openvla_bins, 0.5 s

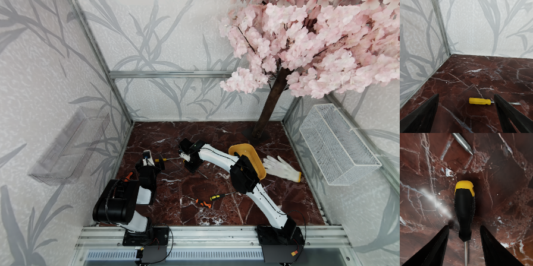R -38 207 977, -11 54 83, 63 -60 48, 53. L -273 140 906, -22 -59 77, 97 -15 17, 95. Camera 900, 0 -64 -77

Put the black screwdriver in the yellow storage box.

128 128 127 128 127 128 35 128 128 128 128 128 128 255
